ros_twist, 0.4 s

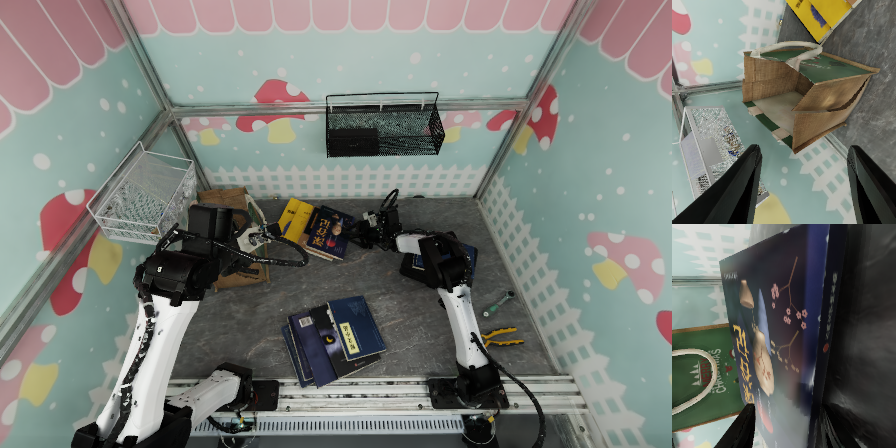R 530 -4 29, 28 88 -37, -9 -36 -93, 44. L 266 276 351, 73 6 -68, -61 -38 -69, 59. Camera -129 47 890, 64 0 -77, -1 -100 0

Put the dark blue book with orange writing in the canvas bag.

right_twist: {linear: {x: 0.007, y: 0.037, z: 0.000}, angular: {x: -0.01, y: 0.00, z: -0.01}}
right_gripper: {position: 0.040}
left_twist: {linear: {x: 0.000, y: 0.000, z: 0.000}, angular: {x: 0.00, y: 0.00, z: 0.00}}
left_gripper: {position: 0.060}
